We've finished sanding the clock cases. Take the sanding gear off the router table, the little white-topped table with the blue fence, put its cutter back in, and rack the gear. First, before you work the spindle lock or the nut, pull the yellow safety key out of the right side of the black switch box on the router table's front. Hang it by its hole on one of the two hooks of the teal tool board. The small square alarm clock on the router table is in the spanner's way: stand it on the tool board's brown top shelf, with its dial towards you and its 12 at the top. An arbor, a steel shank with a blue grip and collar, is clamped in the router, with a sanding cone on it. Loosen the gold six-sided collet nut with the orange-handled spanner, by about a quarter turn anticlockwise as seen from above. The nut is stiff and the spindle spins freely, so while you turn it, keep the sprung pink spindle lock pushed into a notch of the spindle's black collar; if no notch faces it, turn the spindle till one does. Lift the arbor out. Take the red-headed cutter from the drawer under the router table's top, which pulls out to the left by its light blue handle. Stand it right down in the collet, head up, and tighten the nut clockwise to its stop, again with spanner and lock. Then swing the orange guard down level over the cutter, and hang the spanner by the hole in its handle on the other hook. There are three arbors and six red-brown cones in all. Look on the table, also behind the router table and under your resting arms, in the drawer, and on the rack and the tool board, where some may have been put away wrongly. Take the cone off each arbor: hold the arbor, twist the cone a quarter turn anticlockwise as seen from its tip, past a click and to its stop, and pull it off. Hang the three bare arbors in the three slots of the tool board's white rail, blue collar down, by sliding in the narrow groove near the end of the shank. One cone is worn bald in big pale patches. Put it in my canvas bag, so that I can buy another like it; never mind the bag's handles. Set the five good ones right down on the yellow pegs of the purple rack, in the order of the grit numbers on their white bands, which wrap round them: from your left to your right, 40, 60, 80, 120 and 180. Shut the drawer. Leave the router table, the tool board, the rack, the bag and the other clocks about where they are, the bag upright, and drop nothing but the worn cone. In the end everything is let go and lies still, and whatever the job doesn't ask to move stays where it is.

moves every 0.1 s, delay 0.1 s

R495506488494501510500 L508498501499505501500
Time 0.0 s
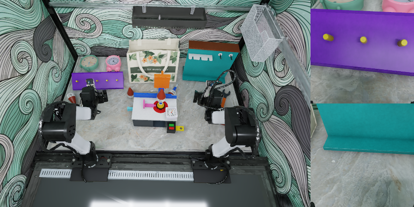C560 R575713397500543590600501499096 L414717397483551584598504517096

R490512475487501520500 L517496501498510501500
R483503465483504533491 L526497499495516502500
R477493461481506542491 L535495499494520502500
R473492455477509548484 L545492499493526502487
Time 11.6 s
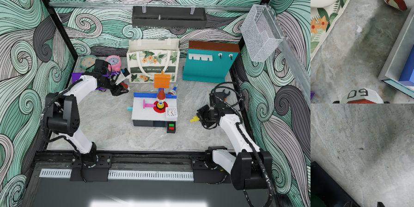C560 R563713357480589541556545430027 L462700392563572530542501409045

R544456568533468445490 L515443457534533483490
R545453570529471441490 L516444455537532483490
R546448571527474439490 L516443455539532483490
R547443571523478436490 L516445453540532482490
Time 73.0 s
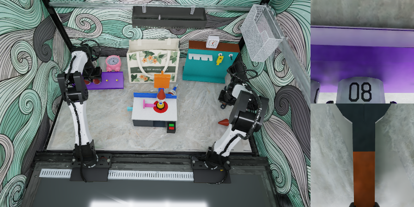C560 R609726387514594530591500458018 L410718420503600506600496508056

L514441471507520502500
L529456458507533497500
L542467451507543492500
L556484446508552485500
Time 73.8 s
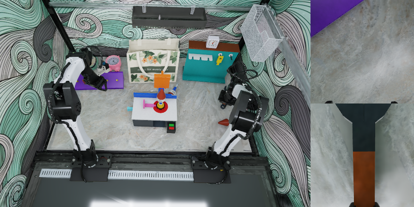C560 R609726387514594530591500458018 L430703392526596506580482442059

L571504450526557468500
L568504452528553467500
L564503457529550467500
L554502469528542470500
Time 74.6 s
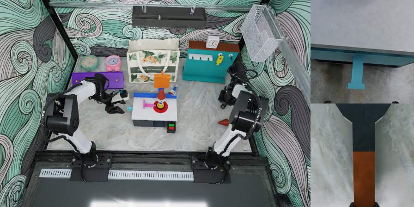C560 R609726387514594530591500458018 L460714368567574497501495400061

L524515501503503494500
L522515498501502495500
L520513496500501496500
L514509495499500496500
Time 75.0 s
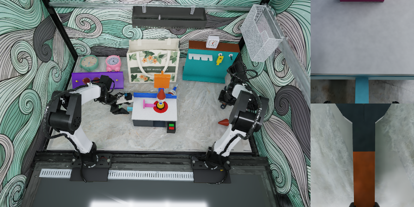C560 R609726387514594530591500458018 L466719370569573498496501400061

L509505494498500497500
L505503494497500497500
L504503493496500497500
L504503492496500498500
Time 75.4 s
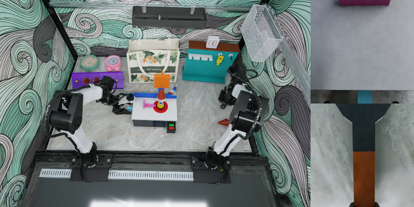C560 R609726387514594530591500458018 L468720370569572499497502400061

L504502492496500498500
L504501492497501498500
L503500494497501498500
L502499496498501498500
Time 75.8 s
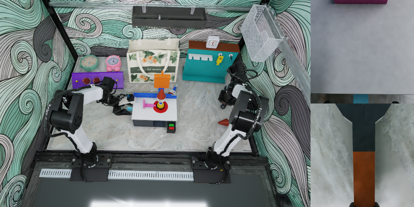C560 R609726387514594530591500458018 L468721369569572498497500400061

L502499497
L501499498
hold
hold
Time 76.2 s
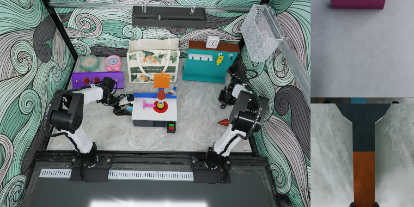C560 R609726387514594530591500458018 L469720369571571497496500400061

hold
L499501499500500500460
L499501499500500500460
L500500499500500500460
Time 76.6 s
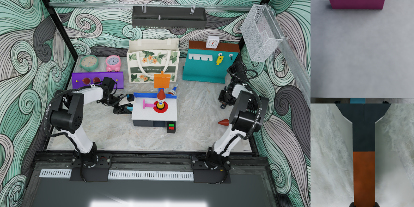C560 R609726387514594530591500458018 L469720369571571497496500400032

L499500498499500500479
L499500497498500500484
L499500497498500500484
L499500497498500500484
L499500497
L499500497
L499500497
L499500497
L499500497
L500500497
L500500497
L500500497
L500500497
L489495498499501499490
L479491499499502497490
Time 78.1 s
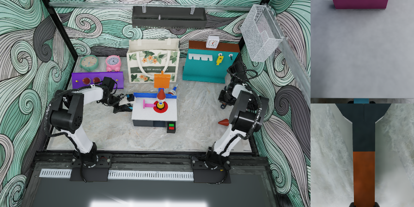C560 R609726387514594530591500458018 L469720369571571498496501400018

L470491499499503497490
L467491499500503497490
L468491499500503497490
L468491499500502497490
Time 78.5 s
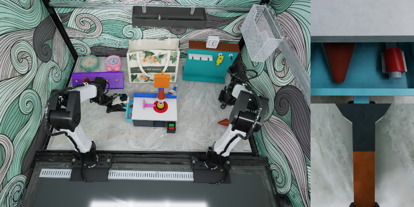C560 R609726387514594530591500458018 L458720370571571498496501400018

L467493499500502498490
L465494499500502500490
L469494500
L472495501501501500490
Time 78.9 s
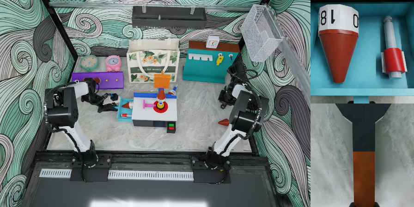C560 R609726387514594530591500458018 L446720370571571498496501400018

L486498499500500500490
L496501496499500500490
L501501496
L501501496
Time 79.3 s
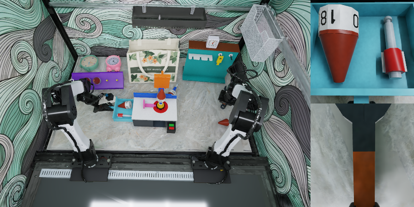C560 R609726387514594530591500458018 L442720370571570498496501400018

L501501496
L500501496
L500501496
L500501496
L501501496
L501501496
R487496488498500499490 L500501496498500500518
R473492475495499498490 L500501496498500500518
R455486458492497497490 L500501496499500500515
R443479448490495495490 L498501504503501502500
R441476443491493494490 L498501504503500502500
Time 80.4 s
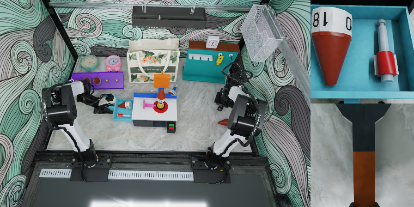C560 R600724380514595527592497462018 L442720368572569496497498400035

R442478440492492494490 L498501504503500502500
R445481437494489494490 L492482506504500501500
R447483437496487494490 L486463507506500501500
R448483438499483496490 L496450508504493492495
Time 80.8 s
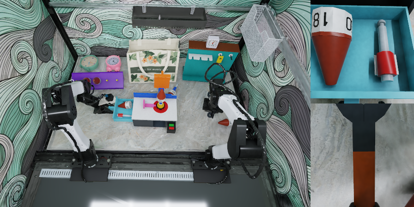C560 R579715365515595528597491478018 L442719368572569496497498400035

R450483440501481498490 L508446508502487484495
R449484441502477503490 L535452508504489476482
R448486442503474507490 L554457510506493472485
R448484445502473510490 L568466506507500472478
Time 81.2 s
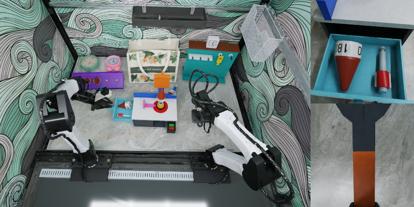C560 R558706348503593538600494507018 L445706368581559505507499400019

R446481449501472512490 L574470505508505472485
R449488456496475507490 L564484508506506478500
R449491463493478502490 L554495512504506483500
R457496484494488498490 L543499517506503489500
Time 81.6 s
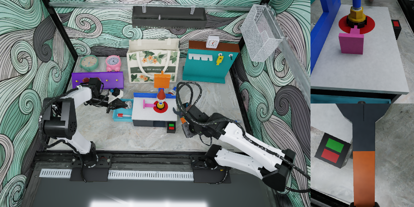C560 R540701331480591536591503542018 L467702364592540499500496400000

R465502500495497495490 L538503518506502494500
R480502515498503496490 L533501515506501496500
R487498521501504499490 L530497514507500497500
R493494517503503501490 L520496514507499498500
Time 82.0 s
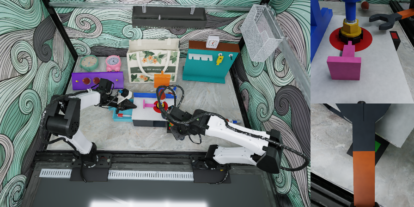C560 R530703330485595527588500548018 L478704364594534493495494400000

R496494511503501501490 L512497515507498499500
R498495505 L506496517508497500500
R499496504 L505497515508498500500
R499496503 L504498514508498500500
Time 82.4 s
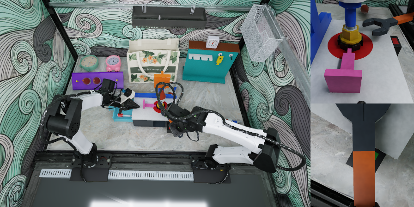C560 R529702332486595528589500546018 L481704364594533493496492400000

R499496503 L504498513508499500500
R499496503 L504498512508499500500
R499497503 L503498509506500500500
R500498502 L503497508505500499500
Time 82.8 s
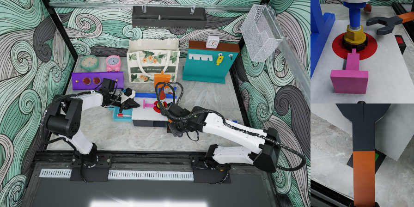C560 R528702333485595528588500547018 L481704366594534495497496400000

L502497506504500499500
L501496504
L501497502
L500498501
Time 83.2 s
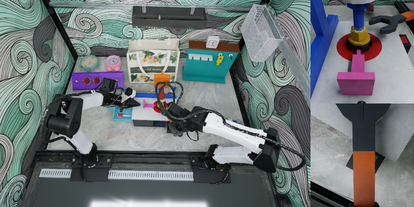C560 R528701333485594529588499547018 L482704367594534497497500400000

hold
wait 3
R498500503 L504504500498500501500
R496500506 L509508501496499501500
R494501508 L513507502497499501500
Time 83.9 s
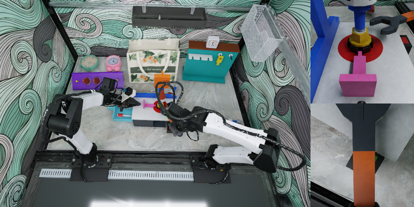C560 R528701333485594530588499547018 L482704368594534497497500400000

R494503510500500500490 L514505504
R494505509 L513499506500499500500
R495505508 L513496508501499500500
R496504505 L509495504
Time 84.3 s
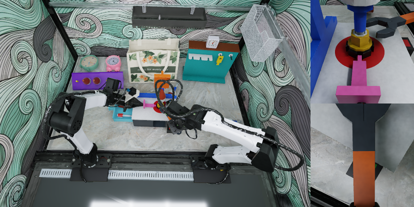C560 R527701336485594531589499546018 L486705368594534495496497400000

R497503503 L506494500503500500500
R497503501 L503494499504500499500
R498503500 L503494499504500499500
R498503500 L503494499504500499500
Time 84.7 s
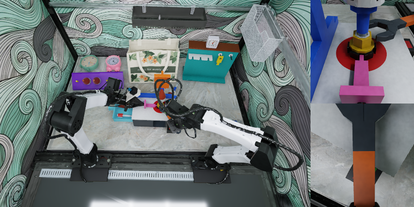C560 R526701337484594531588499547018 L487705368594535495497496400000

R498503500 L503494499504500499500
R498503500 L503494499504500499500
R498502499 L503494499504500499500
L502495499503500499500
L502495499503501498500
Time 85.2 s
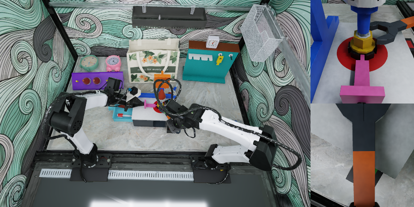C560 R526702337485594530588499547018 L487705369593536497498497400000

L502495499
L502496499
L501496498
L501496498
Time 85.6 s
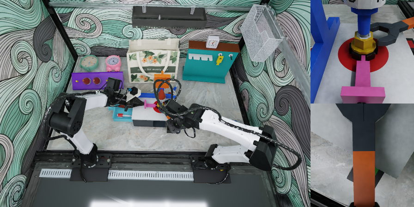C560 R526702337485594530588500547018 L487705369593536498498499400000

R500500502 L501496498
R499499505501499501490 L501497498
R498499507 L501497498
R497499509 L501497498
R497500506 L501497498
R496500507 L501497498
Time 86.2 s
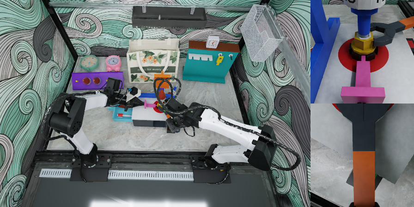C560 R525702339484594530588500547018 L487705369593535498498499400000

R496500507 L501497498
R496500507 L501497499
R496500507 L501497498
R496500507 L501497498
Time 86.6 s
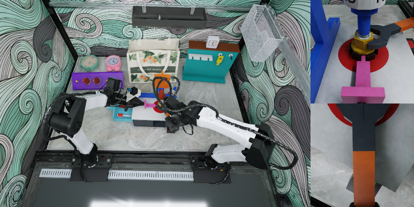C560 R524702341484594530588500547018 L487705369593535498498499400000

R496500506 L501497498
R496500507 L501497498
R496500507 L501497499
R497500506 L501497499
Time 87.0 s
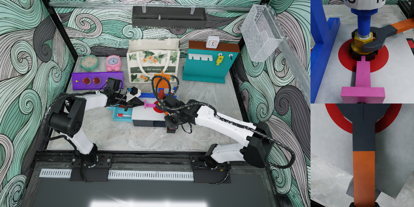C560 R523702343484594530588500547018 L487705369593535498498499400000

R498500504 L501497499
L501497498
L501497499
L501497499
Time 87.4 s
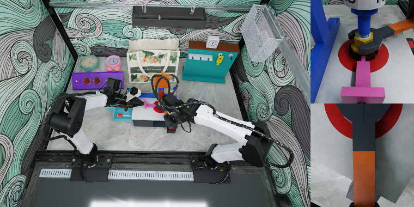C560 R523702344484594530588500547018 L487705369593535498498499400000

L501497499
L501497498
L501497498
L501497499
L501497499
R503502498498498498490 L501497498
R507504496495495496490 L501497498
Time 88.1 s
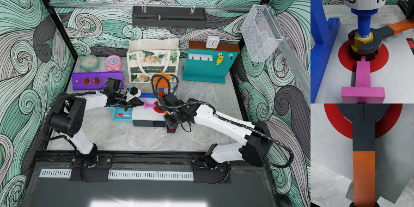C560 R523702344484594530588500548018 L487704369593535498498499400000

R509505497495492496490 L501497499
R510505497495489496490 L501497499
R515506497496484496490 L501497498
R519507497496479497490 L501497498
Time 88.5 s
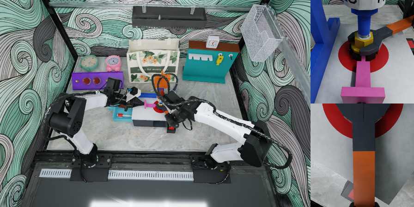C560 R525703345484595526584499554018 L487704369593535498498499400000

R518506502496476497490 L501497498
R516504505497474497490 L501497499
R515504506497474497490 L501497499
R514504507497474497490 L501497498
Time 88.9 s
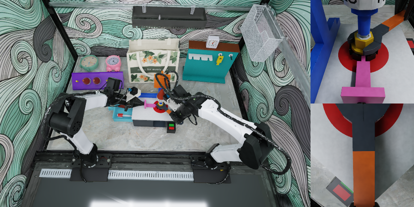C560 R529702348479595521572500570017 L487704369593535498498499400000

R513504507497474498490 L501497498
R512504508497474498490 L501497499
R511503509497474498490 L501497499
R511503509497474498490 L501497498
